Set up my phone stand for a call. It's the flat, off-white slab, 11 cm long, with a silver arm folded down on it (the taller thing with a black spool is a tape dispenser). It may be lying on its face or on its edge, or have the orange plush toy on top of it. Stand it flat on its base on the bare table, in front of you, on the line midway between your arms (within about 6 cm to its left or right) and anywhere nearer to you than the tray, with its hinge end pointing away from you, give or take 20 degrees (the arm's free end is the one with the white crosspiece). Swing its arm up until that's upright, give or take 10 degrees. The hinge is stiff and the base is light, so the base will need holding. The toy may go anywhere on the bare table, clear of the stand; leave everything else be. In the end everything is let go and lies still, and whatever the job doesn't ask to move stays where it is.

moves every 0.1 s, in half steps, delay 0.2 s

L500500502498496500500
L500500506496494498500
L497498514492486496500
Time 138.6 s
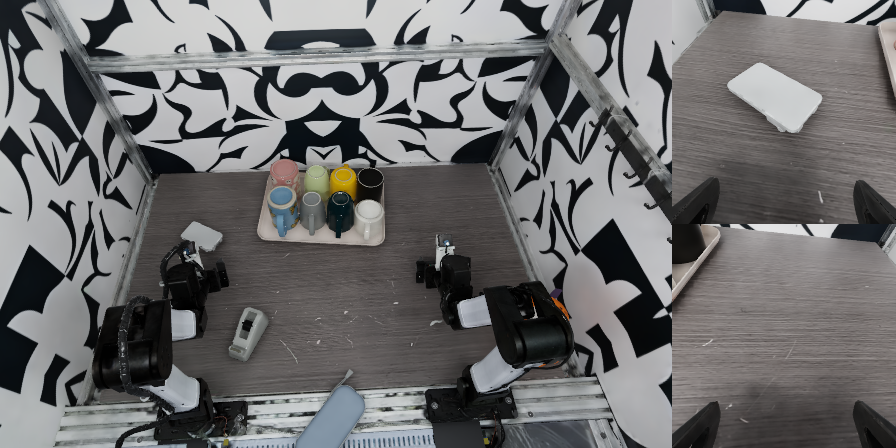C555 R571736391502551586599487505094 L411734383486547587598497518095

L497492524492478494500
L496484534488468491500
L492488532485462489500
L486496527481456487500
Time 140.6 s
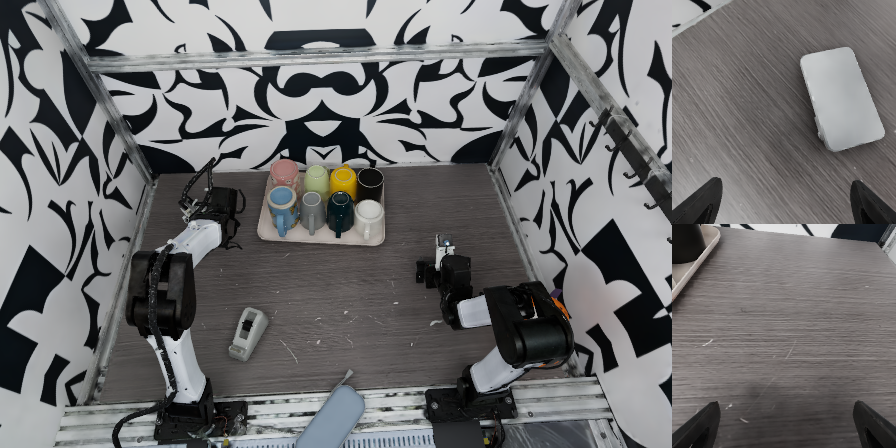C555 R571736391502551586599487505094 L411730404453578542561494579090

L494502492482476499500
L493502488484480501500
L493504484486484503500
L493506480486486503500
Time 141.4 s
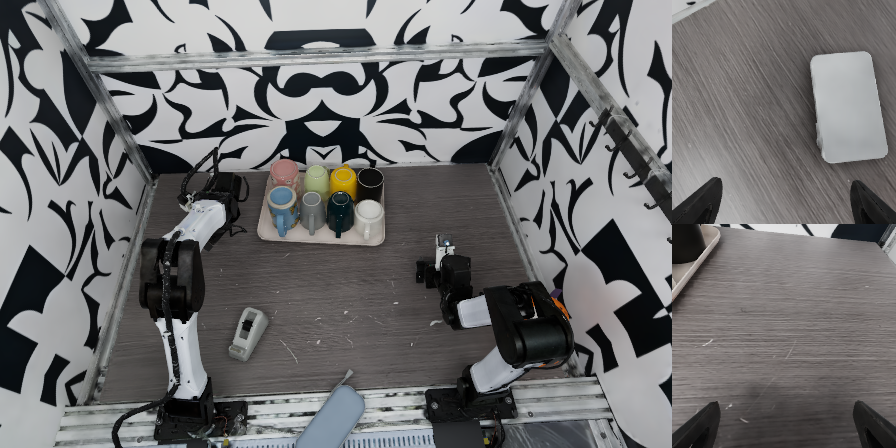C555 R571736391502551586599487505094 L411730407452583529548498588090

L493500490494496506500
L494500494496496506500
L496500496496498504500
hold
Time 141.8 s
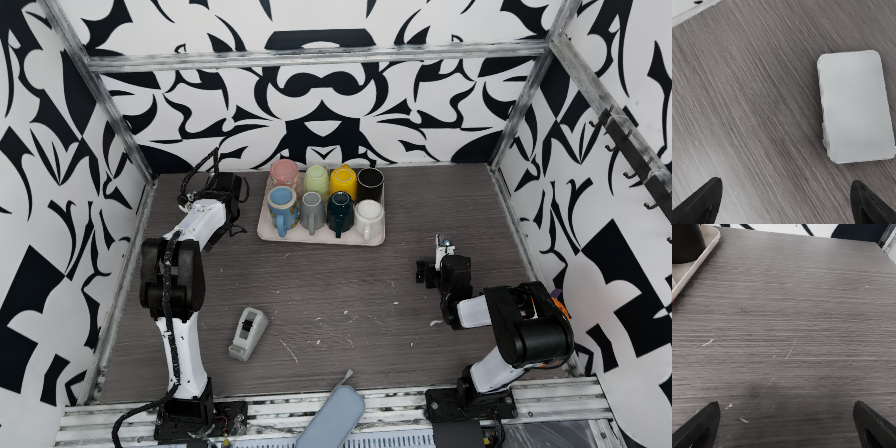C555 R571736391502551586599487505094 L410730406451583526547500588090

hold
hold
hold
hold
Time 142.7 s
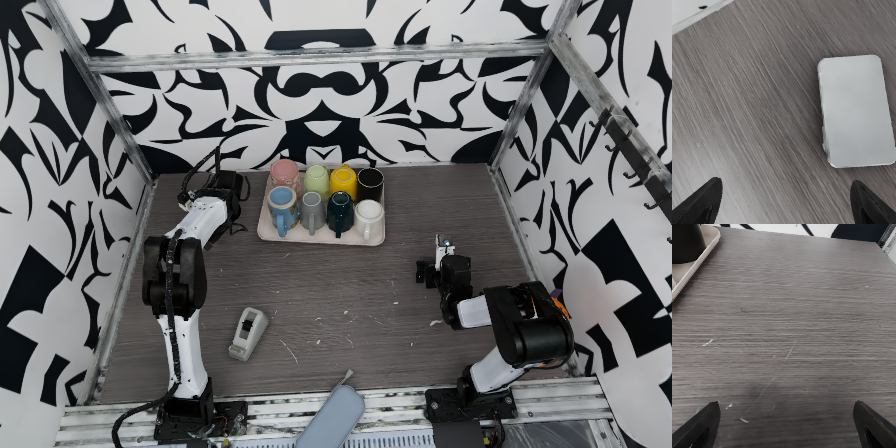C555 R571736391502551586599487505094 L410730407449582525546502589090

L508512567502492506500
L507510558502492508500
L504510544500492508500
L497510524496494506500
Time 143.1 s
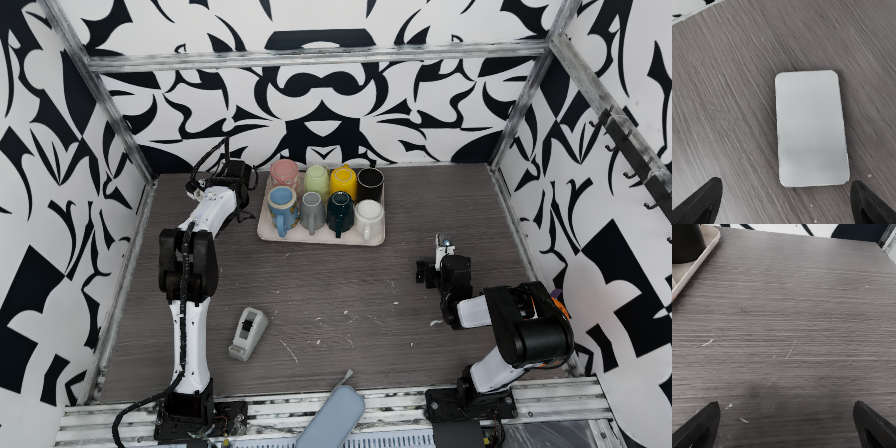C555 R571736391502551586599487505094 L412731420446580527544499590090

L493512514496494504500
L484520503496496504500
L478528499
L474536503
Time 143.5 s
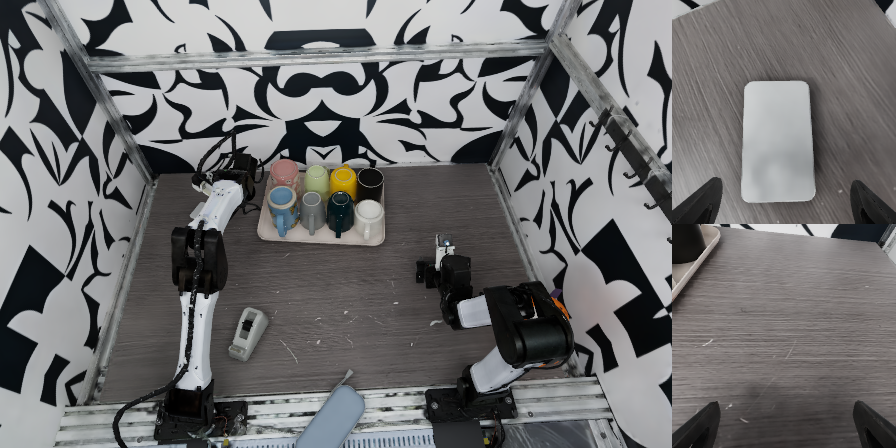C555 R571736391502551586599487505094 L413732427444578527542499591090

L472542502
L468546502
L472538498494500500500
L476534499
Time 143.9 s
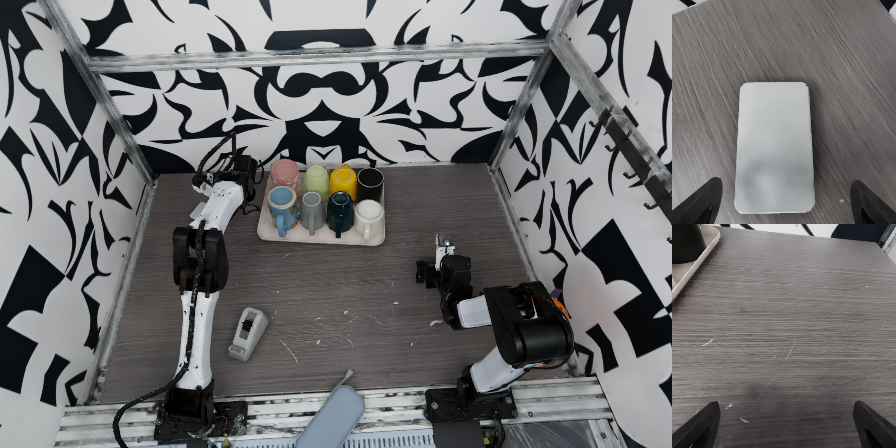C555 R571736391502551586599487505094 L412735428443578527541499591090

L482530501
L482532501
L482534501
L484530501
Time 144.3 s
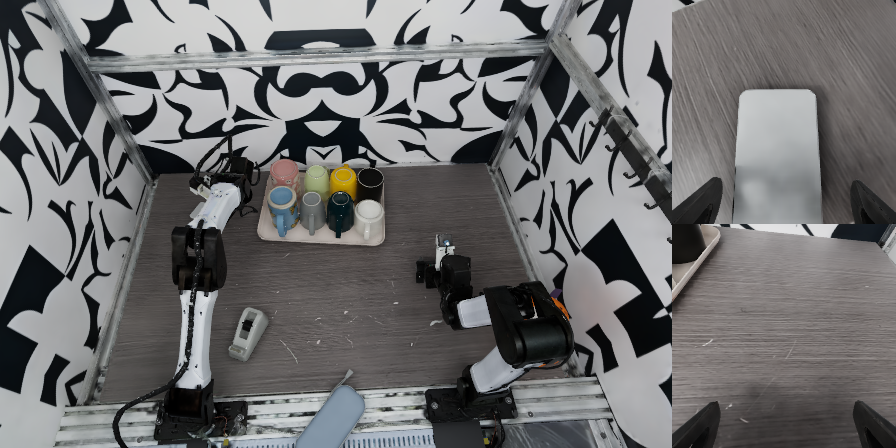C555 R571736391502551586599487505094 L409738428443578526541500591090

L484528499
L484528499
L486526499
L488526497
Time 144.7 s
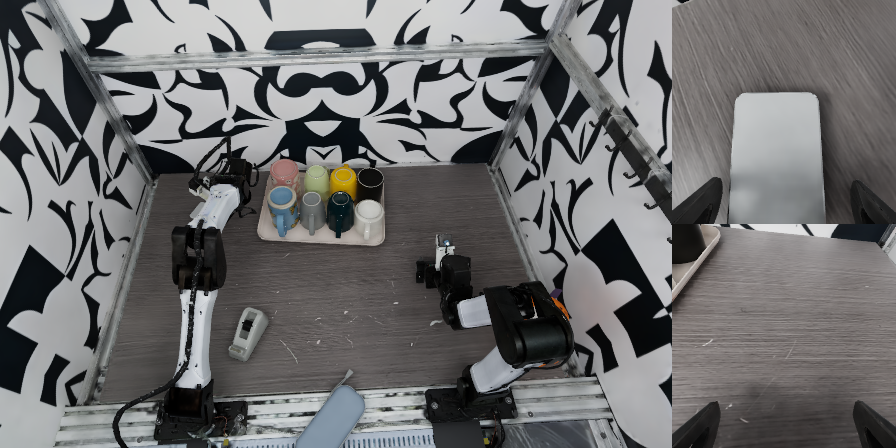C555 R571736391502551586599487505094 L408739429442577526541500591090

L490524495494502498500
L492522496494502498500
L492520496496502498491
L494518496496502498491
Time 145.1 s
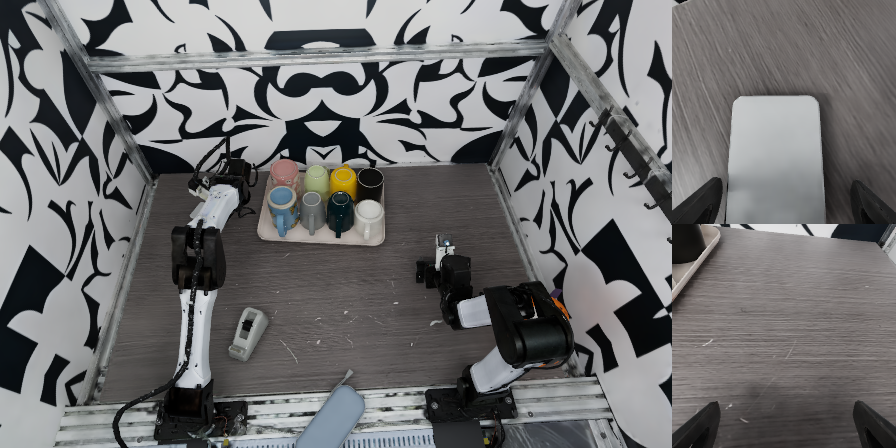C555 R571736391502551586599487505094 L407740429442577526541500591090

L496514496496502498482
L500506498498502498482
L504502500500502500482
L504502500500500500482
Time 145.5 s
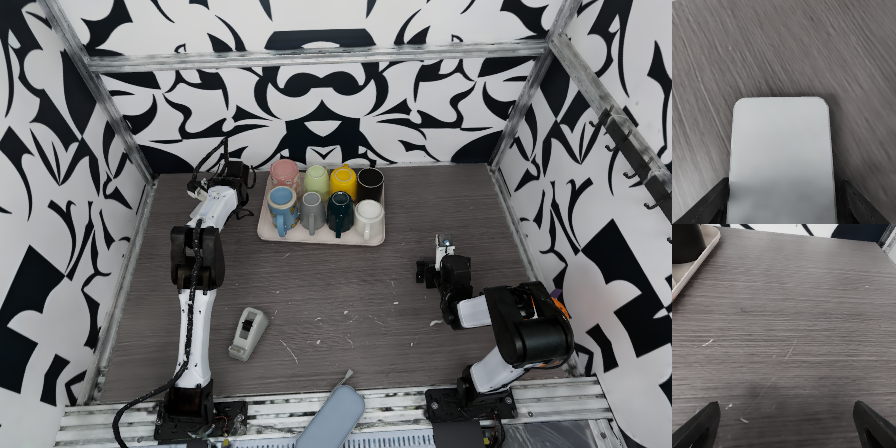C555 R571736391502551586599487505094 L406742429443578525541501591071

L504502500500500500482
L504502498500500500491
L504502498500500500491
L502502498500500500491
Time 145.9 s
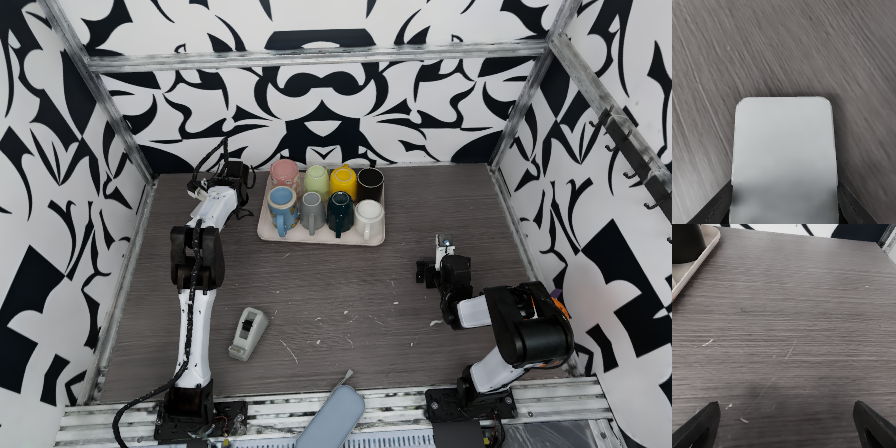C555 R571736391502551586599487505094 L406742429443578525542501591065

hold
hold
hold
hold
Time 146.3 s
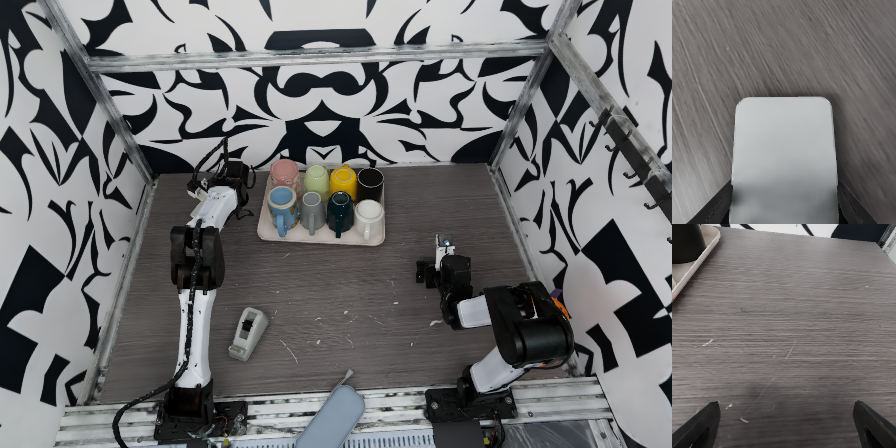C555 R571736391502551586599487505094 L406742429443578525542501591065

L502502496
L502502498
L502502496
R494498498500496502500 L502490496
R486496495502494502500 L502478494500500498490
R472490490504486504495 L513458477499502490490
R463486486506480508495 L522438459497504482490
R451478483509474511492 L537428440496506470490
R443470483511470511495 L546416432496508464490
R447468489513474511500 L541414444502506466490
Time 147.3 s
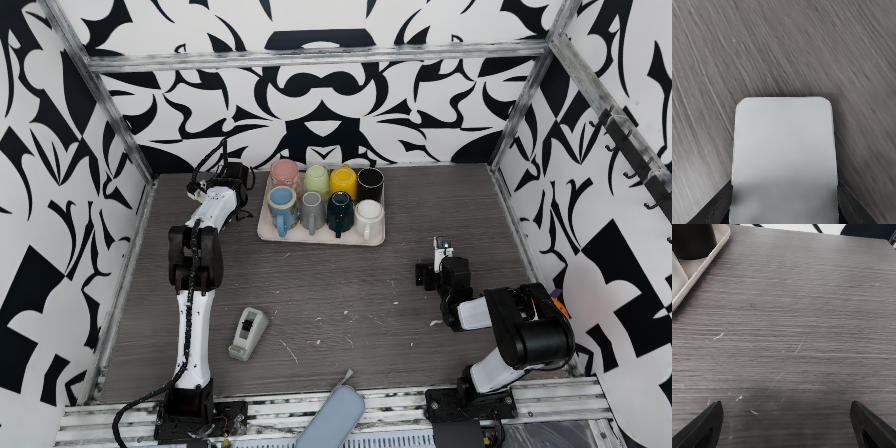C555 R568737389497552586599489510089 L407742425446581523543502590065

R443466489515472511494 L543410448504504464490
R441466487515470513494 L547412447504502462490
R445466487515472511500 L541422450502502464490
R441462487515470513495 L543424442500500462490
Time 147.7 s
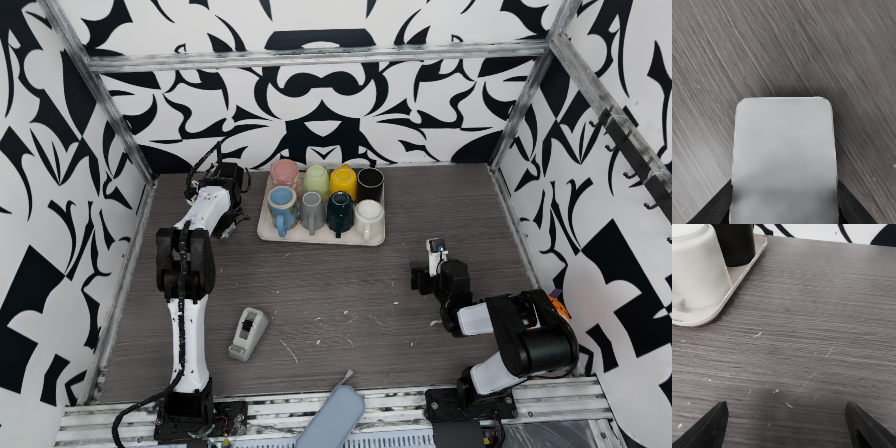C555 R561735387484549586597494522082 L414737415462590520547500588065

R437458484517466513495 L546424438498500460490
R445462485515470513500 L539428446500498464490
R441462483515468513494 L545424442498498462490
R435460480517466513494 L551424441496498460490
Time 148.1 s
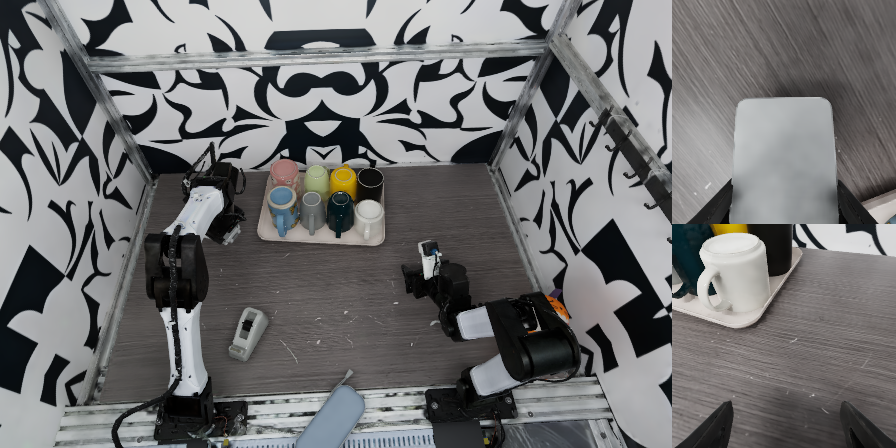C555 R554733384469545584594498535076 L421732406480597516548496588065

R443464483515470513500 L545432448496498464490
R441462481517468513494 L551432445494498462490
R437462478517466515494 L558432439492496458490
R445468481513472513500 L549438447492496465490
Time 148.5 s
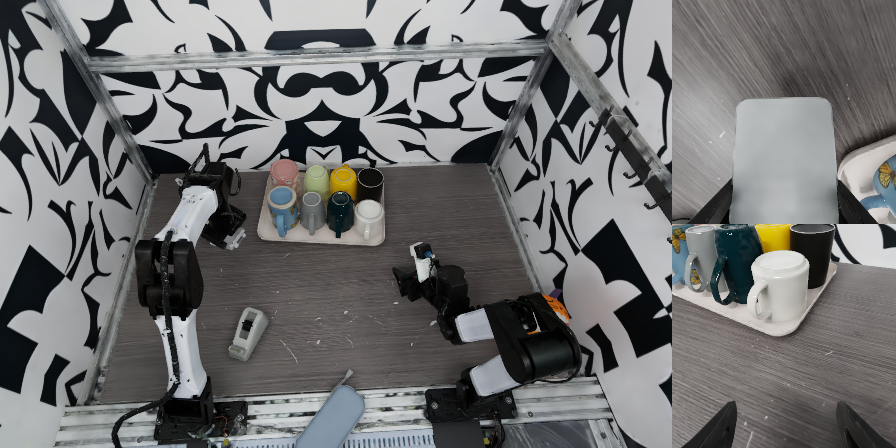C555 R546729382455539580588502548069 L428727398497599511547492588065

R441472477513470513495 L555432445490496461490
R437470476513466513495 L563430445488496457490
R449474479511472511500 L553434455492496463490
R445470479513470513500 L563430453492494461490
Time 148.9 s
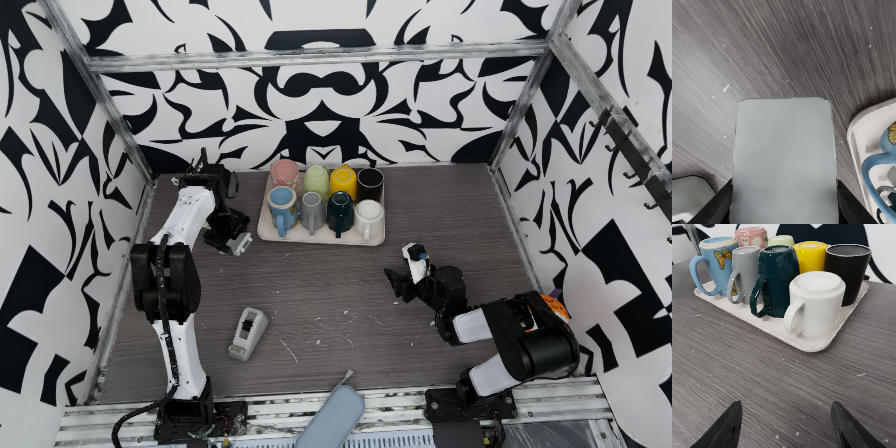C555 R538726380442532575580504560062 L435724391513599503545491589065

R437464478515466517500 L571426452488494457490
R447468483513472513500 L560434459492494465490
R441462483513470515500 L569434456488494461490
R437450482517468519500 L581432454484492457490
